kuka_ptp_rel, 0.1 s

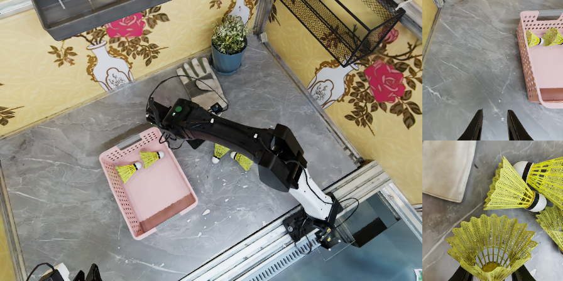R joints 33 136 121 -74 20 111, 419 -101 65, 20 -30 -93, -97 -22 -14, 40. L joints 1 24 36 -54 0 0, 185 303 173, 74 0 -67, 0 -100 0, 30. Camera 155 -3 754, 29 -17 -94, -48 -88 1

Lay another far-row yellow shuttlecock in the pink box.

R: PTP_REL {A1 0.63, A2 0.02, A3 2.82, A4 -2.02, A5 0.02, A6 0.70}
R: GRIP(35.7)
L: GRIP(29.7)
